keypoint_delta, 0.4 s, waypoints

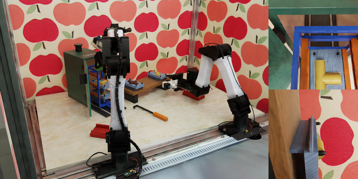R 204 537 1414, -68 1 73, -1 -100 1, 33. L -168 383 1192, -50 71 50, 71 0 71, 46. Camera 632, 0 40 92, 100 0 0

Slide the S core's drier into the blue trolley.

R494497509499501501500492499 L502499497491501489513502511
